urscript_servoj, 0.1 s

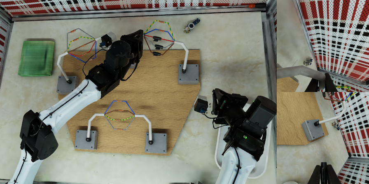R joints -33 73 42 -19 -42 -93, 325 -380 155, 77 29 -57, 64 -38 67, 10. L joints -43 146 123 1 -18 -99, 555 -134 154, 86 -37 -35, 33 -11 94, 10. Camera 123 -238 942, 26 14 -95, 0 -99 -14
servoj([-0.5716, 1.2672, 0.7301, -0.3373, -0.7376, -1.6266]) # right
rq_move(224) # right
servoj([-0.7420, 2.5396, 2.1436, 0.0225, -0.3119, -1.7212]) # left
rq_move(226) # left

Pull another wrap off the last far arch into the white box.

servoj([-0.6790, 1.2307, 0.7007, -0.4729, -0.6878, -1.7118]) # right
rq_move(255) # right
servoj([-0.7434, 2.5362, 2.1431, 0.0240, -0.3197, -1.7210]) # left
rq_move(255) # left
